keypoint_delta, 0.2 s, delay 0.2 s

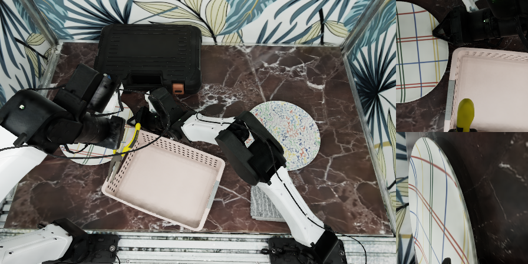R -214 781 410, -84 50 19, 52 85 3, 20. L -193 554 270, 9 92 38, 97 1 -24, 11. Camera 800, 0 90 44, 100 0 0

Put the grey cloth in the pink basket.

R502488501494491493497499496 L500500500489500503510500497
